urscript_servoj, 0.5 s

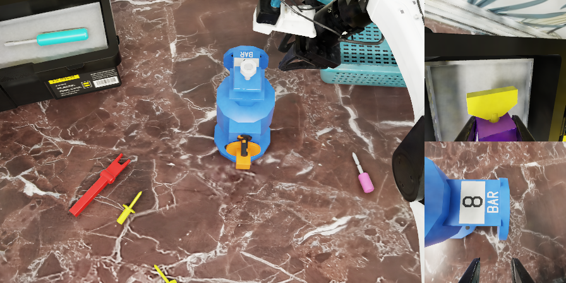R joints 11 141 141 -80 -32 -73, 480 -115 135, 3 55 -83, 100 -5 0, 35. L joints 11 134 131 -69 -13 -93, 507 445 131, 23 28 -93, 93 23 30, 38. Camera 7 -2 857, 41 1 -91, 0 -100 -1
servoj([0.1930, 2.4542, 2.4542, -1.3880, -0.5560, -1.2752]) # right
rq_move(160) # right
servoj([0.1907, 2.3434, 2.2907, -1.2110, -0.2274, -1.6224]) # left
rq_move(151) # left

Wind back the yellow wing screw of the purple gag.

rq_move(163) # right
servoj([0.1900, 2.2705, 2.3664, -1.2621, -0.2357, -1.6222]) # left
rq_move(255) # left
